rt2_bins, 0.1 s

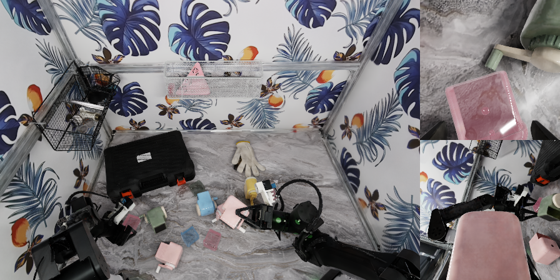R 194 -36 226, 18 98 8, 35 1 -94, 54. L 237 366 22, 33 -35 -88, -57 -81 11, 77. Camera -96 56 872, 67 -1 -74, -2 -100 0

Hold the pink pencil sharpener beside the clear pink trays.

0 128 128 128 128 128 128 220 128 128 128 128 128 128 41
